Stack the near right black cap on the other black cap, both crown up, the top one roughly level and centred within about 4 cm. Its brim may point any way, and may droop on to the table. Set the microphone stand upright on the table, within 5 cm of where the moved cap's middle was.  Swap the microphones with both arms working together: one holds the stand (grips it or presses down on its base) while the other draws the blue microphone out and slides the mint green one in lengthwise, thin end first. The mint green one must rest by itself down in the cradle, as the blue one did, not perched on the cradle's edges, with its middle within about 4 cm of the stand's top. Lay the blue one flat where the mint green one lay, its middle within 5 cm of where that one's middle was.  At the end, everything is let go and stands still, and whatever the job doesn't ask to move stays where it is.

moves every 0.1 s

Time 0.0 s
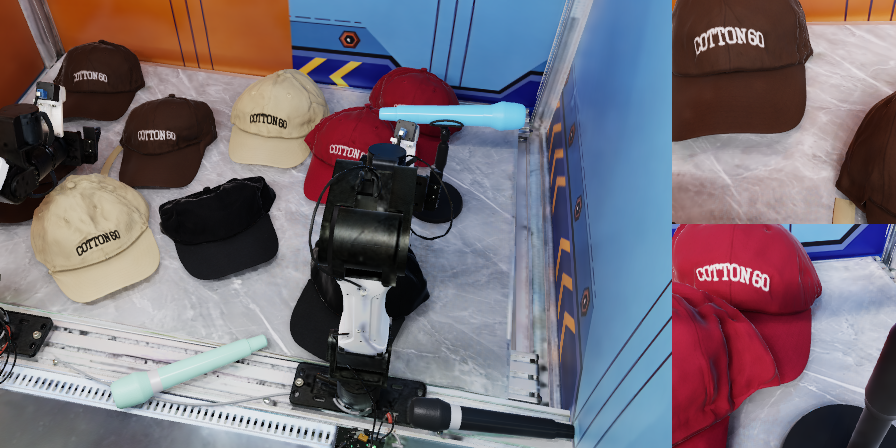C549 R535692453533533588594498466091 L375695483505534594599507492091

R498496494499502503500 L507493496499504501500
R495492488498505506500 L515486491499508502500
R493486481497508509500 L523475486498512502500
R492483476496511512500 L531468483498516503500
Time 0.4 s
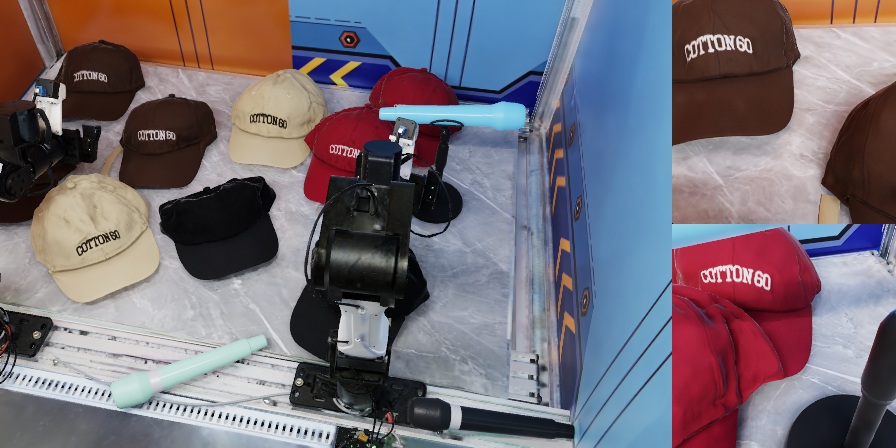C549 R533688450533535587593503463091 L378690480510534594599507487091

R494487474494513513500 L534469482497518504500
R496491473492514515500 L536475481495519505500
R496495471490515515500 L537481478494520506500
R497497471490515514500 L534485479493519506500
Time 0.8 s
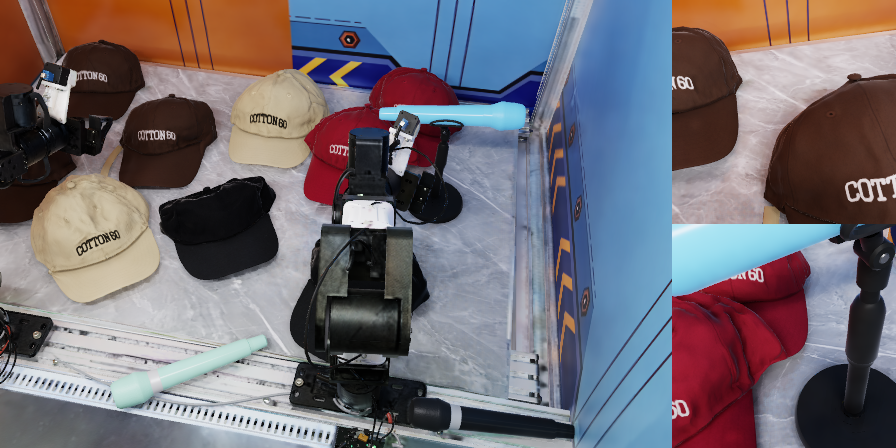C549 R529682443536543583588514454091 L389680475526535590595509469091

R497498470490515515500 L535485477494519507500
R498498468490516515500 L536484476495520507500
R499498471491515513500 L533486478496518506500
R499497471491515514495 L534488477496519505494
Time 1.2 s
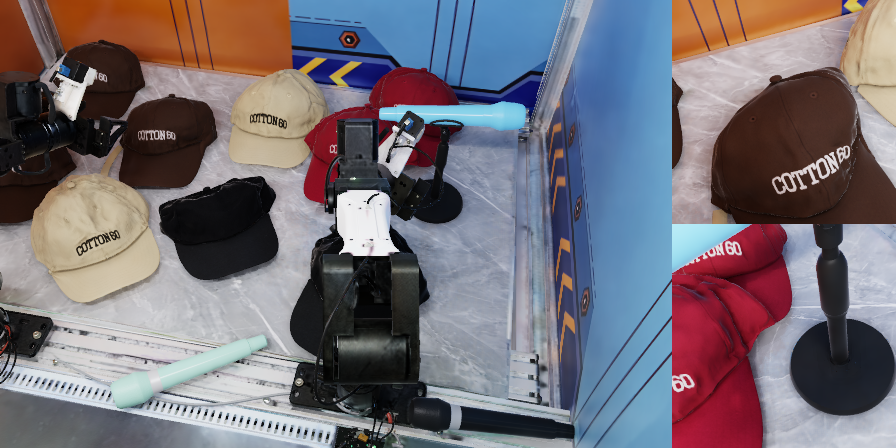C549 R527680437538553576581521445091 L398676470538540583588512454091

R500498470491516515495 L536490476496521505494
R501498474493514512500 L531491478497518504500
R500499473493515513500 L533491477498519504500
R500500472492516514500 L536492475498521505500
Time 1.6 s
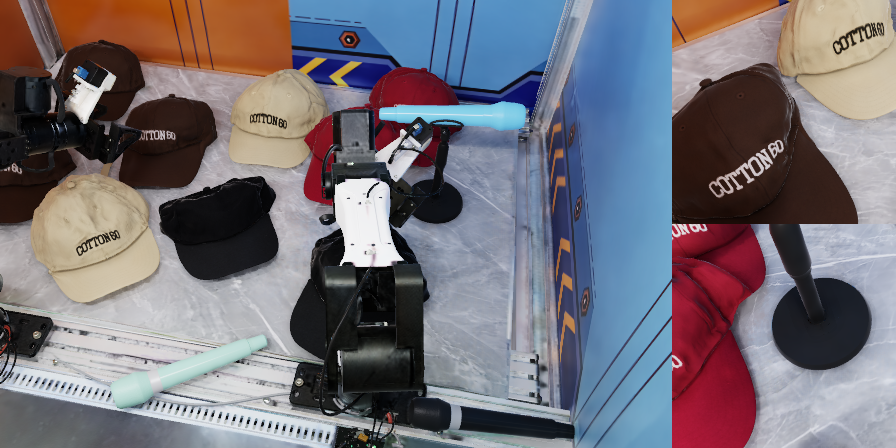C549 R526679430538565566568529433086 L409675463552546572577512437085

R501499476493514512500 L531492479499518504500
R501500476493514513492 L533492479499519504492
R501504475492514514492 L535497477498520504492
R500504478493512512500 L531497480497518504500
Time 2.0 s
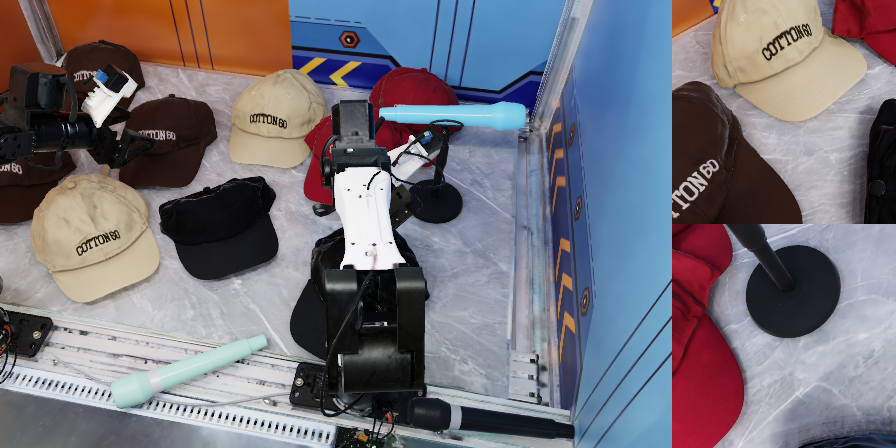C549 R525679424537573558556533424079 L419674457562550561564513424078

R500504478493512513495 L533496478498519504500
R501506477492514515500 L535495477498520504500
R502504480493512513500 L531496479498518503500
R501504480493513514500 L533496477498520503493
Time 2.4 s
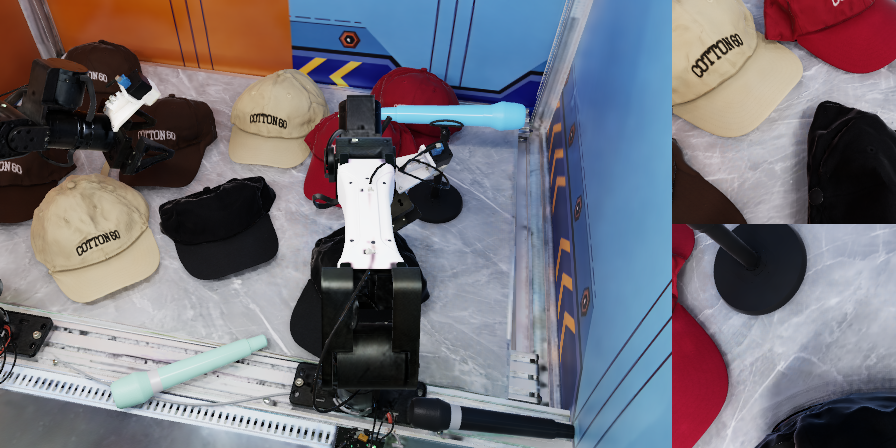C549 R525680420534579551543535417075 L428674452569553549551513415078

R500505478493513515500 L534496476497521504493
R500504480493511513500 L531495478498519503500
R499504479493512514491 L533495476498520503495
R498504478492512515491 L533497474498521504495
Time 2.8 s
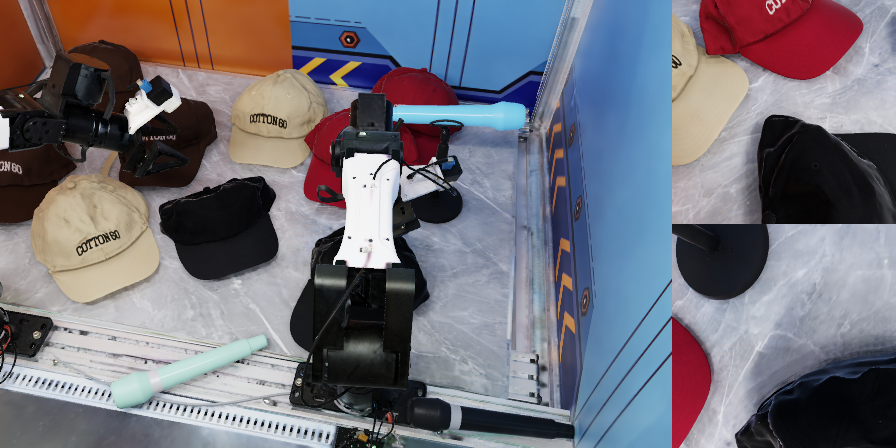C549 R525681415527586543527536411069 L438674445575557533533511406068

R498503480493511513495 L530497477498518503500
R498503479493512514495 L531496475497519503500
R497504477492512516500 L532496473497521504500
R498503480493511513500 L529496477497519503500
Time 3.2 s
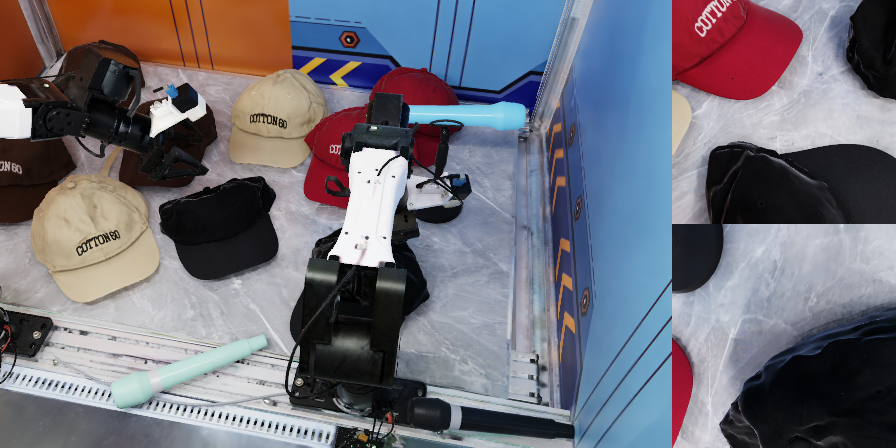C549 R525682410519592535511534407062 L449674439578560518515510402067

R497503479492511514500 L531497475497520503493
R495503478492511516500 L531499472497521504493
R497502480493510514500 L527498474497519503500
R495503479492510515491 L529498472497520503500
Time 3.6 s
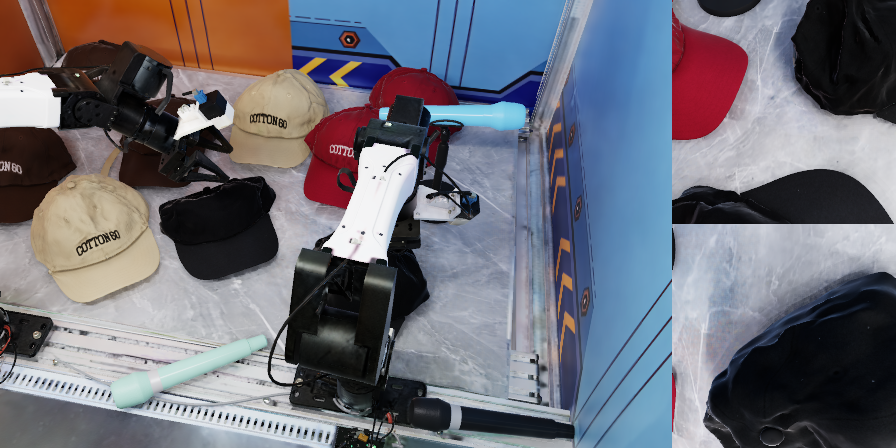C549 R525683406510595529496530405060 L458673434578563503498508400061

R494503477492511516491 L529498471496521504500
R495502480493510514495 L527498475496519503500
R494501478493510514500 L528499472496521504492
R493501478492510516500 L527500470495522505492
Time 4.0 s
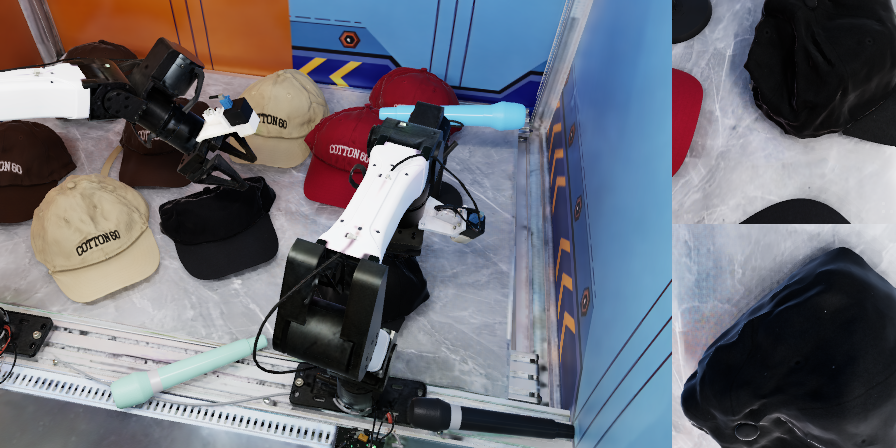C549 R525684402500597525482525405054 L468673428575565489481505402055

R494501480492509514500 L524499473496519504500
R493501480492509514491 L522501471495519504500
R492500481493508514491 L516503473495518505500
R493499481494508513495 L518501475495517504500
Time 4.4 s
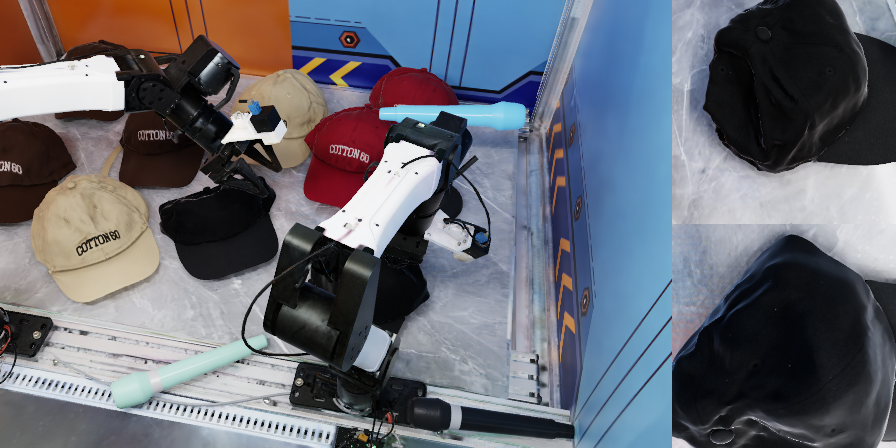C549 R525685398491597521469517406046 L478673423570567476465503406053

R493499483494506511500 L514501476495515504500
R492498487495503508500 L505502480496511503500
R493498489496501506500 L500501485496508503500
R494498491496500504500 L496496489497505501500
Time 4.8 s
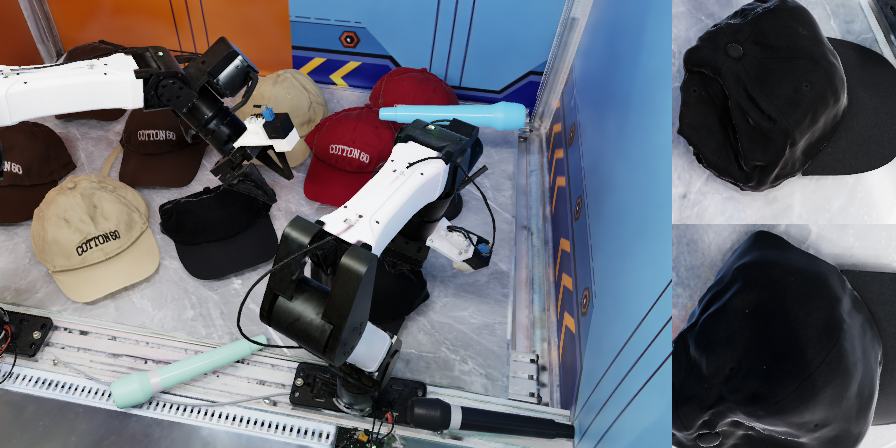C549 R525685396486597519464513408046 L480673420566568469458500409053

R495498492497499503500 L497491491498504499500
R495498492497499502500 L497489491499504498500
R495498492497499502500 L496486491499504498500
R496498492496499502500 L496483491499504497500
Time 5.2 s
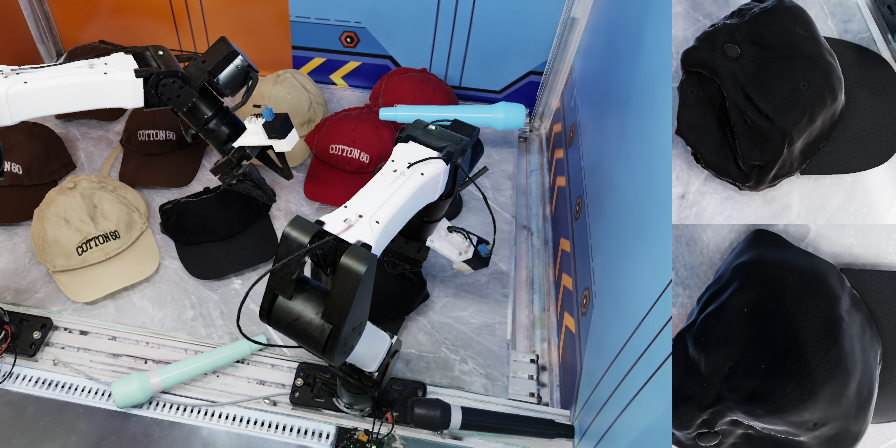C549 R525685396486597519464513408046 L480673420566568469457500410053

R496498492496499502500 L496480491499503497500
R496498492496499502500 L496477491500503496500
R496497492497499502500 L496477491500503496500
R496497492497499502500 L496477491500503496500
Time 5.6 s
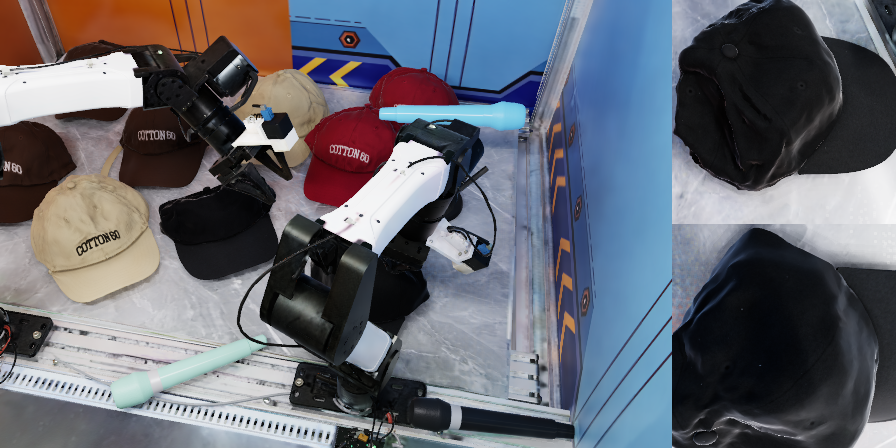C549 R524685396485597519464512408046 L480673420566568468457500410053

R496498493497499502500 L496478491500503496500
R497499494 L497479491500503496500
R497499495 L497480491500503496500
R498498495 L497480491500503496500
R498498495 L497481491500503496500
R498498495 L497481492500503496500
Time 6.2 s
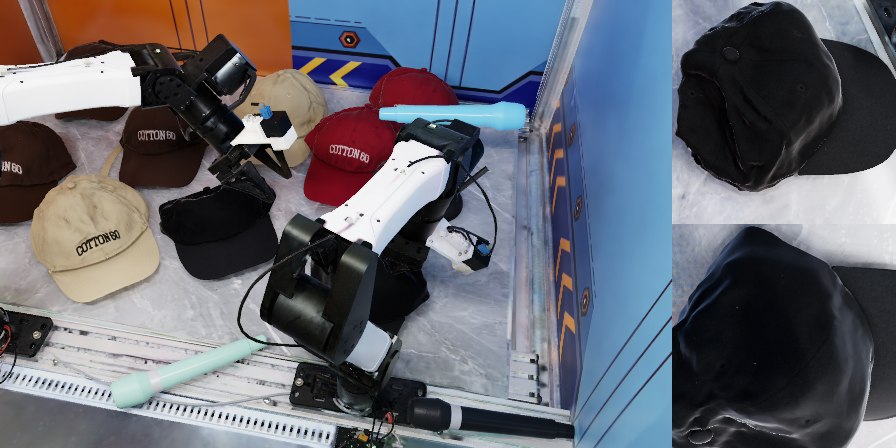C549 R524685395485597518464511407046 L480672419566568469457501410053

R498499495 L497482492500503496500
R498499495 L497482492500503497500
R498499496 L497482492500503497500
R498499496 L497482492500503496500
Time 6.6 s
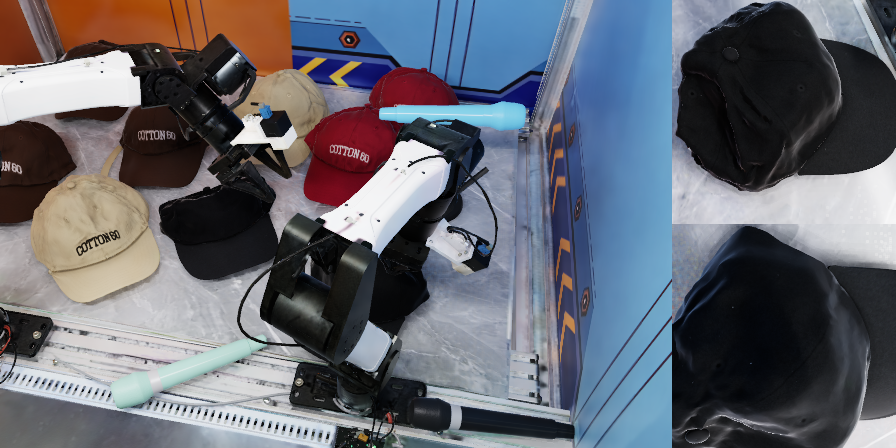C549 R524685395484597517464511407046 L480672419566568469457501410053

R498499496 L497482492500503496500
R498499497 L497482492500503496500
R498499497 L497482492500503497500
R498499497 L497483492500503497500
R498499497 L497484492499503497500
R498499497 L498487493499503497500
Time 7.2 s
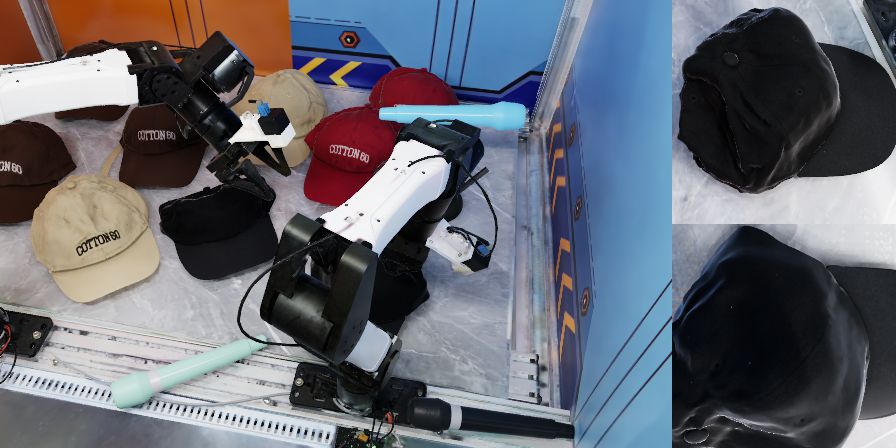C549 R524685395484597517464510407046 L480670419567567468456501410053

R498499497 L498488493499503498500
R499499497 L498488494500502498500
R499499498 L498488494500502498500
L498488494500502498500
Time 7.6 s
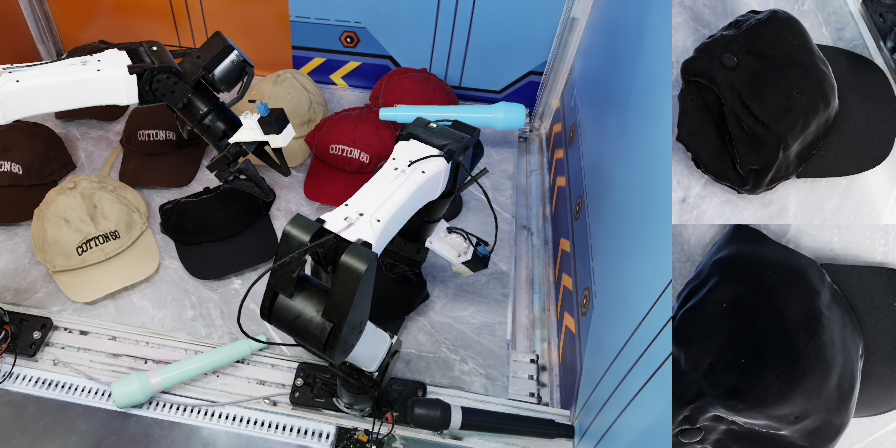C549 R524684394483597516464509407046 L480670419567567468456501410053

L498488494500502498500
L498488494500502498500
L498489494500502498500
L498489494500502498500
L498489494
L499491495
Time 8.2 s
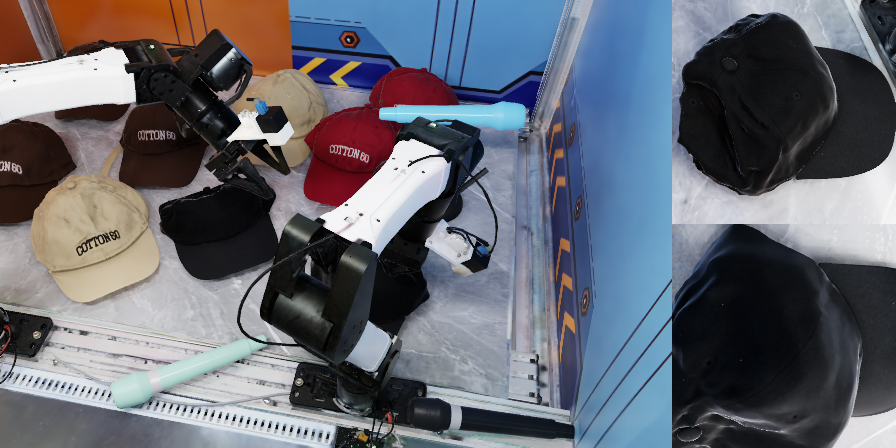C549 R523684394483597516464509407046 L479669419567567468456502410053

L499493495
L499493495
R506505501 L502508498498502500500
R511511501 L504522501498502502500
R514515501 L506534503497502504500
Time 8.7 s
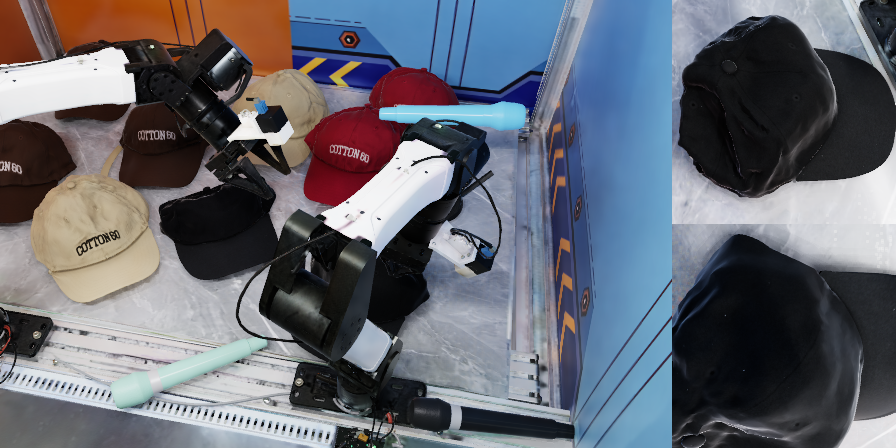C549 R525685394483597516463509408046 L480669419568566468456502410053

R519523503 L508548507496502505500
R523530503 L508560510496501506500
R527534504 L508564511496501505500
R520526505502498499500 L506547509497501503500
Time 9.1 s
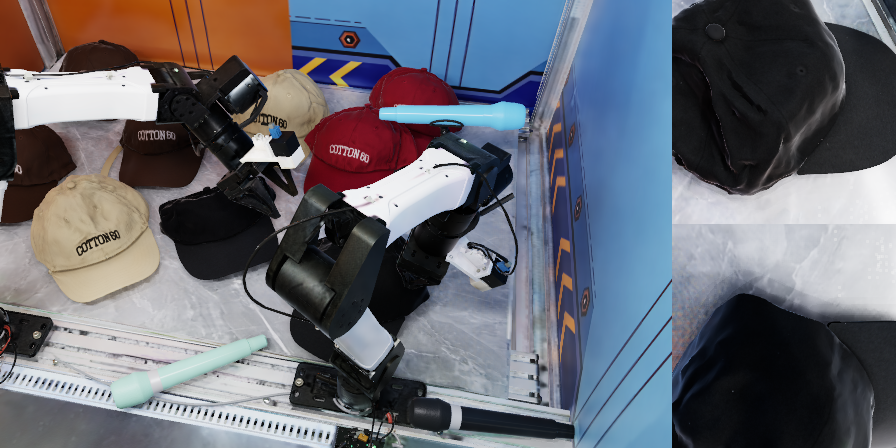C549 R532693394482597515461507408046 L482683420564569465454497411053

R521525506503497498500 L507542512
R522527506502497498500 L507543514498501501500
R526533504 L507552515
R519527504 L504548512497500503500
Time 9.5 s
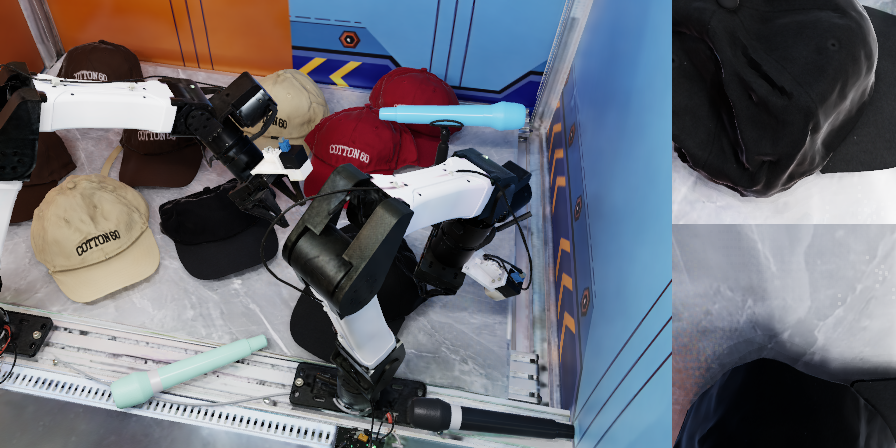C549 R539700394481597515462507408046 L484693423564568465454497411053

R516527504502498498500 L503549510497500503500
R514529505502498497500 L505548509498501502500
R513533503 L506550509
R509538504 L507557505497500503500
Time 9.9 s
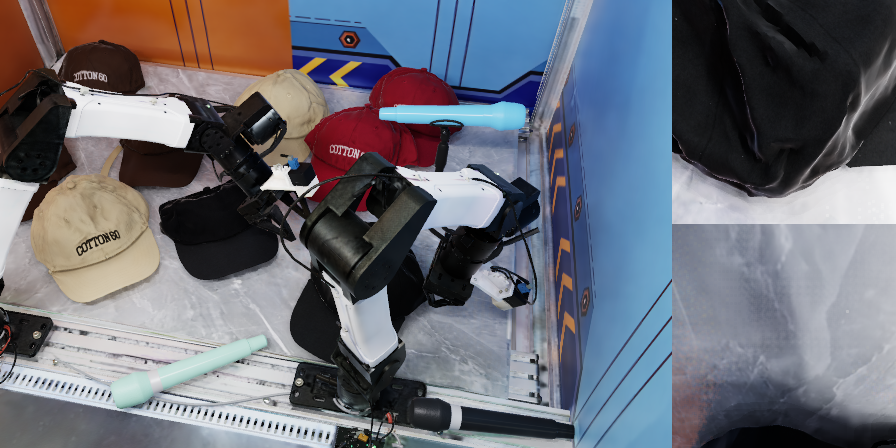C549 R543708395482597516463508407046 L487704425563569464454496411053

R504540505 L508558502497500503500
R502532504 L506546500
R502520504 L506544496
R504509504502500497500 L506540495
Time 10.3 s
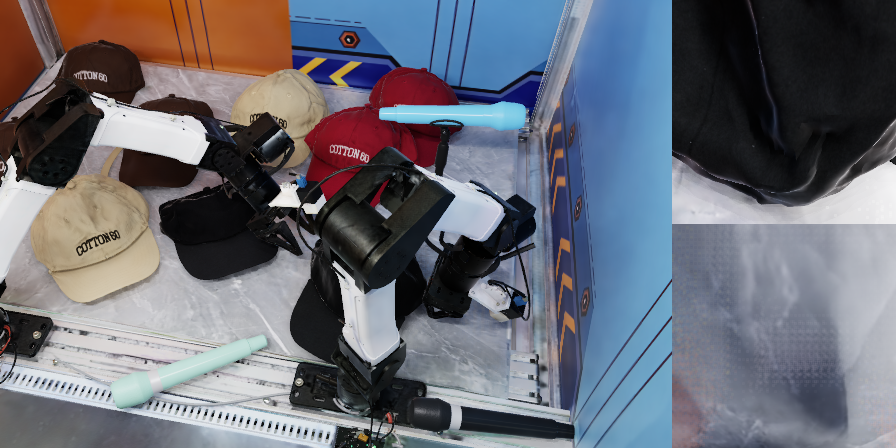C549 R543715396483597516463509407046 L489714426563569464454497411053

R501506503 L507540493
R498506500 L504538492497499503500
R497506499 L500531493497499504500
R496506498 L497523496498499503500
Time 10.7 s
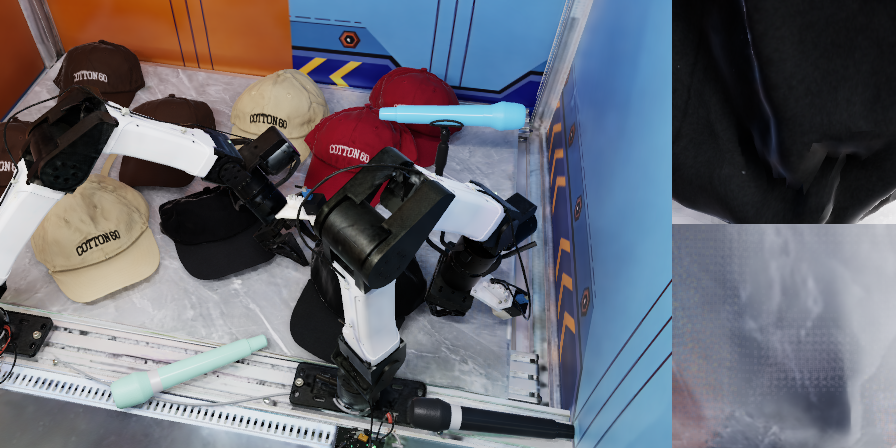C549 R544716397484597518463511408046 L491719425563568464453497412053

R496506498 L496520498498499504500
R496506498 L495520498498499504500
R496506498 L496515498498499503500
R496506498 L497510498498499503500
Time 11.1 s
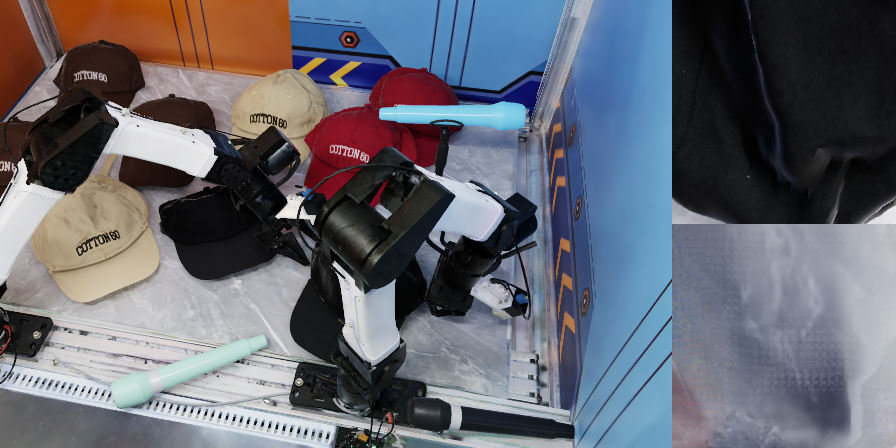C549 R544716397484597518463511408046 L492719425564568464453498412053

R496506498 L497507499499499502500
R496505498 L497505499
R497503499 L498502499499499501500
R498502500 L498499499
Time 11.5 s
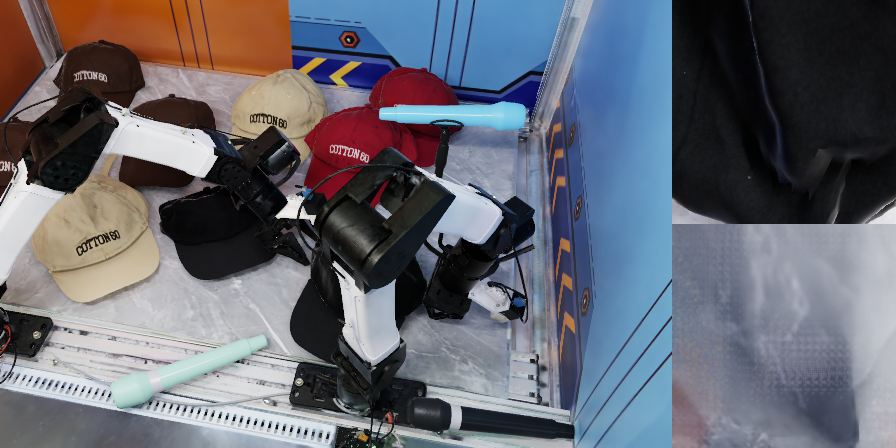C549 R544717396484597517463510408046 L492719425564568464453498412053

L499496500500499500500
L499494500
L499495500
L499495500
L499495500
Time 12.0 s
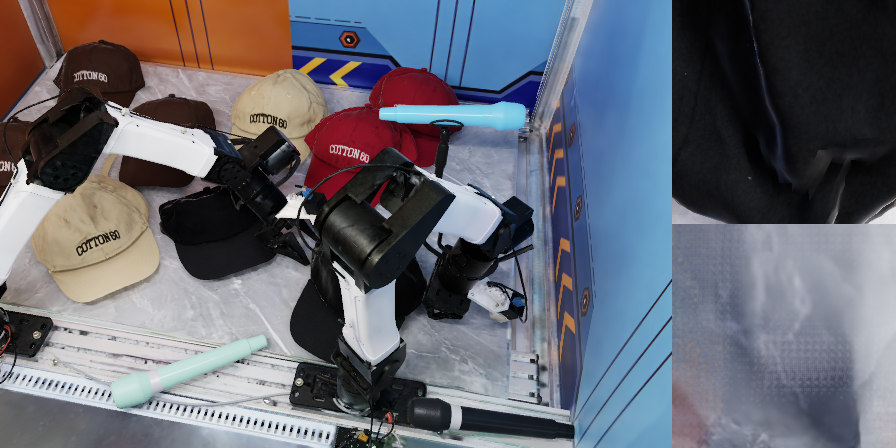C549 R543717396484597517464510407046 L492719425564568464453498412053

L499495500
L499495500
L499495500
L499495500
L499496500
L498499499
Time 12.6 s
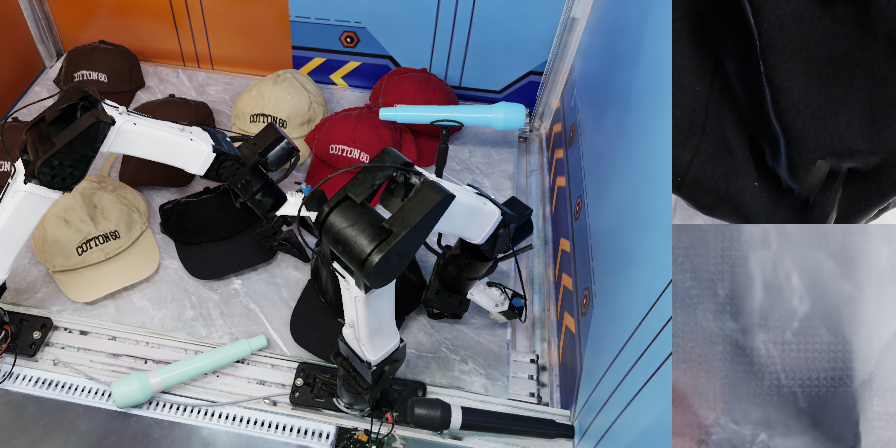C549 R543717396483597517463510408046 L492717425565567465453499412053

L498502499
L498504499
L498504499
L498504499
L498504499
L499503500
L499503500
L499503500
L499503500
L499503500
L499503500
L499503500
L499503500
L499502500
L499502499
L499502499
R496500503 L500503499
R491500505 L500504498
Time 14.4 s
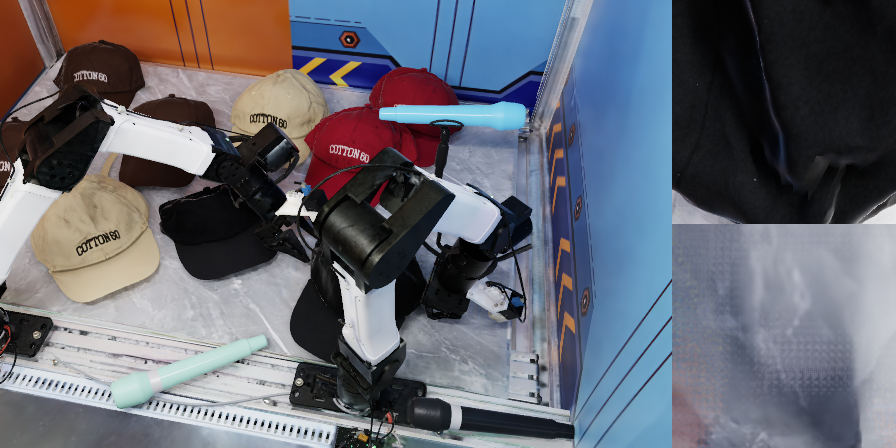C549 R543717396483597517463510407046 L492717425565568465454498411053

R487500507 L501504498
R486499507 L501505498
R488496507502502501500 L504502495499501499500
R488495506503502504500 L507499492499502498500
